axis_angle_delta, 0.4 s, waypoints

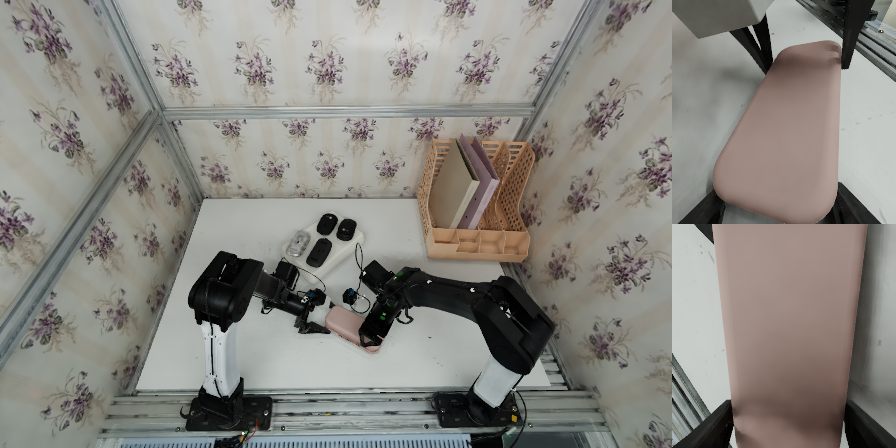R 191 -53 41, -14 29 -95, 83 -49 -28, 75. L 244 63 12, -21 -88 -42, -97 23 1, 73. Camera -127 49 895, 64 -1 -77, -1 -100 0

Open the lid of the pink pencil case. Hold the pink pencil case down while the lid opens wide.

right position: 0.3 -0.3 0.5; rotation: 0.45 0.89 0.04 19.8; gripper: 7.2
left position: 0.1 0.0 0.0; rotation: 0.06 -0.99 -0.12 0.8; gripper: 6.9
